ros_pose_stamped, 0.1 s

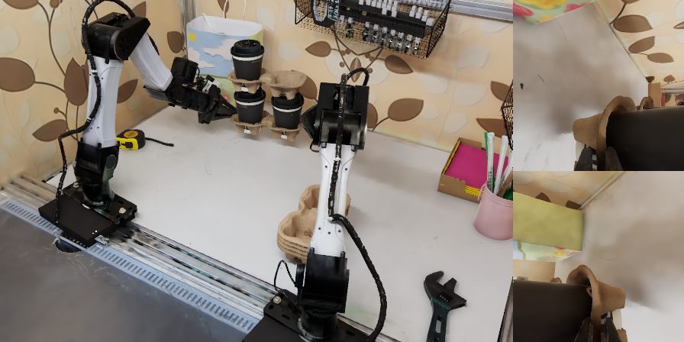R 517 53 89, 42 80 -43, 11 -51 -85, 7. L 460 264 81, 71 -55 -44, 15 -49 86, 7. Camera -533 -560 763, 66 49 -57, 60 -80 0
right_pose: {position: {x: 0.5175, y: 0.0532, z: 0.0886}, orientation: {x: -0.842, y: 0.062, z: -0.213, w: 0.491}}
right_gripper: {position: 0.0066}
left_pose: {position: {x: 0.4596, y: 0.2643, z: 0.0809}, orientation: {x: 0.809, y: 0.255, z: 0.302, w: 0.434}}
left_gripper: {position: 0.0071}

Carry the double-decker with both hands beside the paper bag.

right_pose: {position: {x: 0.5264, y: 0.0797, z: 0.0854}, orientation: {x: -0.836, y: 0.068, z: -0.221, w: 0.497}}
right_gripper: {position: 0.0038}
left_pose: {position: {x: 0.4650, y: 0.2858, z: 0.0865}, orientation: {x: 0.805, y: 0.238, z: 0.316, w: 0.443}}
left_gripper: {position: 0.0052}
